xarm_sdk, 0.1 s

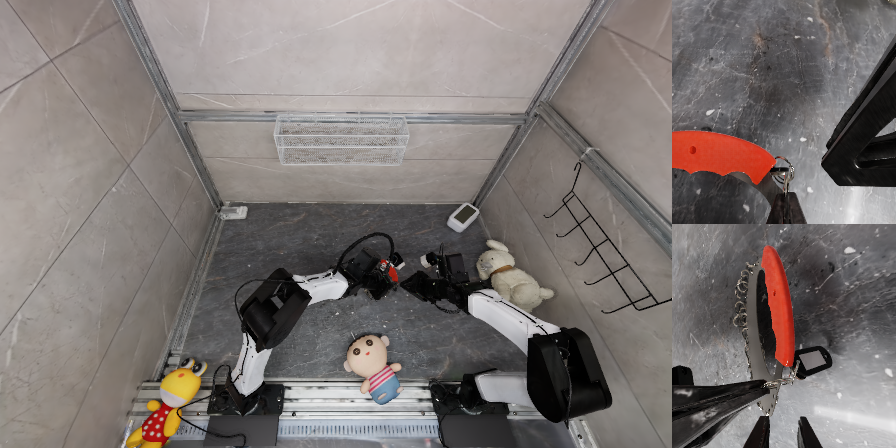R 302 -163 98, 41 56 -72, -15 -73 -66, 17. L 319 -118 83, 21 -73 -64, -91 -39 15, 2. Camera -96 75 905, 63 -1 -78, 0 -100 1
right.set_servo_cartesian([302.3, -162.6, 98.3, -137.3, -12.5, -23.0])
right.set_gripper_position(150)
left.set_servo_cartesian([318.6, -117.6, 82.5, 166.9, -48.6, -56.6])
left.set_gripper_position(17)

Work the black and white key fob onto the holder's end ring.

right.set_servo_cartesian([318.2, -163.6, 106.3, -136.9, -15.7, -28.6])
right.set_gripper_position(153)
left.set_servo_cartesian([321.4, -122.9, 110.8, 165.6, -55.2, -55.3])
left.set_gripper_position(3)
